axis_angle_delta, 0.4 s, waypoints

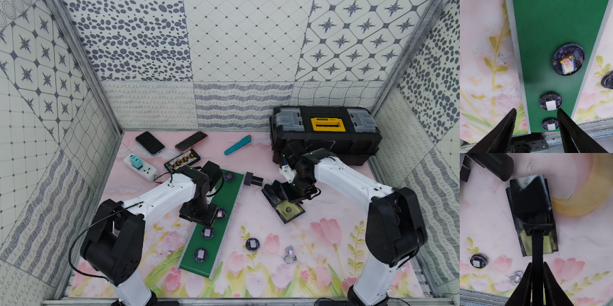R 332 -162 97, 10 3 -99, 33 -95 0, 14. L 257 152 85, -1 0 -100, -35 -94 0, 59. Camera -111 59 887, 64 0 -77, 0 -100 0

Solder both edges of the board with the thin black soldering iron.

right position: -1.9 -0.7 2.4; rotation: -0.03 0.01 -1.00 0.4; gripper: 0.0
left position: 0.0 0.0 0.0; rotation: -0.46 -0.86 -0.23 0.1; gripper: 5.8
